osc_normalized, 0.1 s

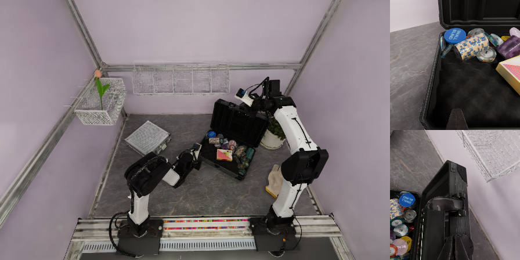R 506 -200 306, 63 47 -62, 77 -50 40, 3. L 365 24 63, 79 -49 -37, -53 -85 1, 0. Camera -118 56 879, 63 -1 -78, -2 -100 0

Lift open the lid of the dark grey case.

[0.002, -0.002, 0.003, -0.001, 0.001, -0.006, 1.00, 0.003, 0.001, 0.007, 0.000, 0.000, 0.000, 1.00]
